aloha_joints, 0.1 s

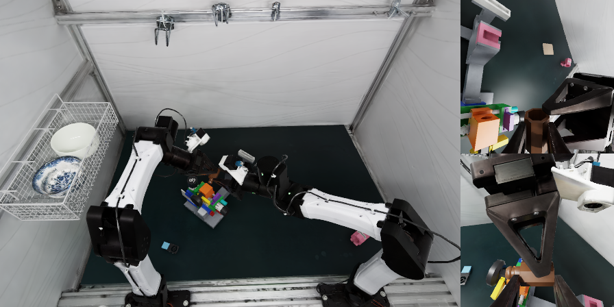R joints 49 92 63 16 -12 -13, 305 100 254, 46 85 -23, 88 -43 17, 35. L joints -9 98 97 -77 51 10, 320 128 257, 2 -79 -61, -41 -57 71, 24. Camera -129 82 875, 64 -2 -77, -4 -100 -1
[-0.153, 1.715, 1.699, -1.342, 0.895, 0.176, 0.27, 0.850, 1.608, 1.096, 0.287, -0.209, -0.223, 0.39]

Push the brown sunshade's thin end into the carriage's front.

[-0.152, 1.714, 1.699, -1.342, 0.897, 0.176, 0.13, 0.848, 1.608, 1.097, 0.292, -0.212, -0.219, 0.73]
